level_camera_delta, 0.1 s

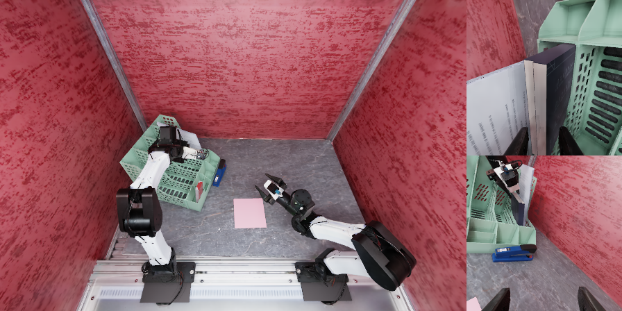R 138 695 428, -68 2 73, 64 -45 62, 61. L -219 701 610, 19 71 67, -19 70 -69, 27. Camera 894, 1 77 64, 100 -1 0

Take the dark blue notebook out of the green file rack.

R500500500500500500499 L502515505501499500499
